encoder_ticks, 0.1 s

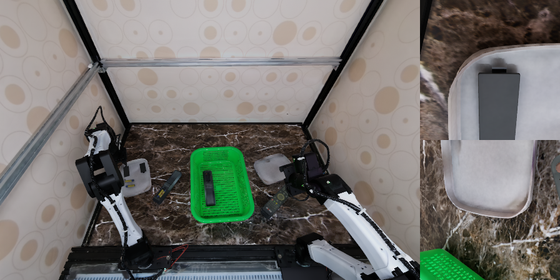R joints 16 55 51 -51 7 86, 253 -255 191, 58 4 -81, -77 -29 -57, 72. L joints 26 126 107 -67 0 7, 397 495 76, 5 2 -100, 32 -95 0, 39. Camera -129 65 881, 65 -1 -76, -1 -100 1
2229,2674,2631,1469,2133,3025,72,2341,3482,3262,1282,2045,2129,39

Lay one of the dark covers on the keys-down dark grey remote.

2229,2674,2631,1469,2133,3025,72,2335,3506,3214,1331,2040,2122,40
